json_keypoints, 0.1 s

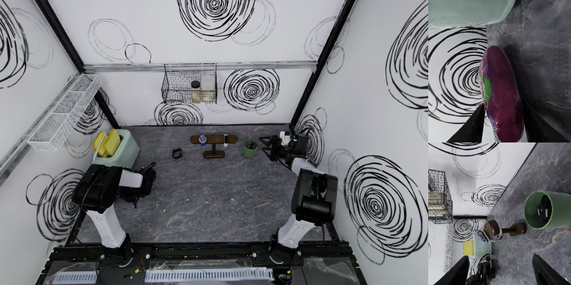R 443 -299 179, 69 66 -31, -11 -32 -94, 74. L 269 420 30, 11 90 -42, -6 -41 -91, 45. Camera -137 -53 882, 65 -1 -76, -2 -100 0
{"right": {"points": [359.9, -377.3, 216.2, 447.9, -283.5, 223.4, 437.4, -313.7, 135.4]}, "left": {"points": [255.8, 312.1, 80.2, 267.1, 407.2, 1.0, 271.0, 433.7, 59.8]}}

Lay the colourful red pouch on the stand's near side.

{"right": {"points": [359.9, -377.3, 216.0, 447.9, -283.5, 223.5, 437.5, -313.7, 135.2]}, "left": {"points": [255.9, 312.1, 80.2, 267.5, 408.3, 3.5, 271.1, 432.5, 57.2]}}
